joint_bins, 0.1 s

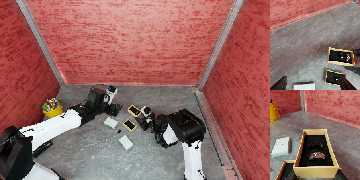R joints 22 121 34 78 -27 -2, 387 -65 81, 64 75 -14, 76 -65 0, 45. L joints -30 87 61 -9 1 -1, 388 74 195, 70 -42 -58, -51 -86 0, 78. Camera -117 -52 815, 71 1 -71, 2 -100 0

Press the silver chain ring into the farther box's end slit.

128 128 128 128 128 128 112 124 133 134 126 127 128 193
